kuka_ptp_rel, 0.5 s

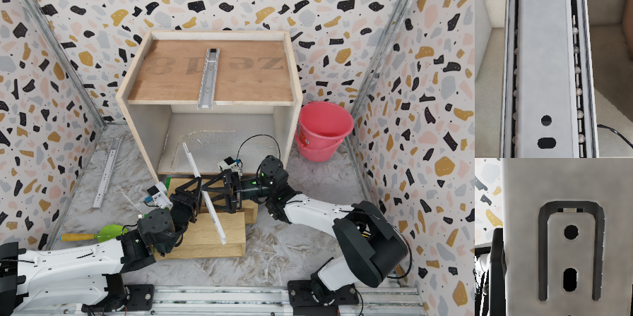R joints 35 83 39 45 -63 92, 201 25 254, -15 99 0, -1 -1 -100, 81. L joints -65 61 26 32 -40 -90, 237 55 250, 91 -40 -3, 2 -3 100, 39. Camera -160 -49 878, 62 -1 -79, -2 -100 0

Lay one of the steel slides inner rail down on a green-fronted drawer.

R: PTP_REL {A1 -0.19, A2 1.04, A3 0.07, A4 0.96, A5 -1.01, A6 0.00}
R: GRIP(38.1)
L: PTP_REL {A1 0.15, A2 -0.07, A3 0.01, A4 0.04, A5 -0.24, A6 0.10}
L: GRIP(0.0)
